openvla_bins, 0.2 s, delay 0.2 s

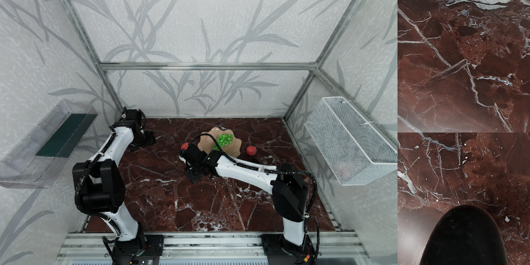R -30 197 756, -31 38 87, 68 -55 48, 54. L -279 63 811, -3 33 94, 92 -35 15, 81. Camera 798, 0 -64 -77

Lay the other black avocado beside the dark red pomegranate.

120 118 139 129 158 163 104 127 128 128 128 129 130 222
